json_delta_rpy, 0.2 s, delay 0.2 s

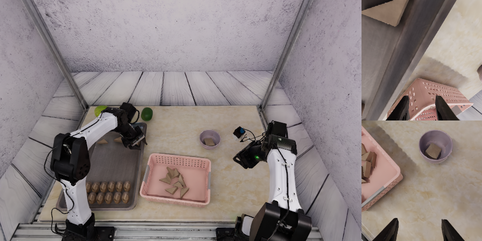R 266 -312 190, 43 37 -82, 64 -77 -1, 54. L 377 131 103, 2 -39 -92, 53 -78 34, 32. Camera -166 -79 887, 67 2 -74, 1 -100 -2

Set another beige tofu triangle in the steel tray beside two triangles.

{"right": {"grip": 0.64}, "left": {"position": {"x": -19.8, "y": -16.0, "z": 0.2}, "rotation": {"roll": 2.4, "pitch": -4.3, "yaw": -14.8}, "grip": 0.38}}
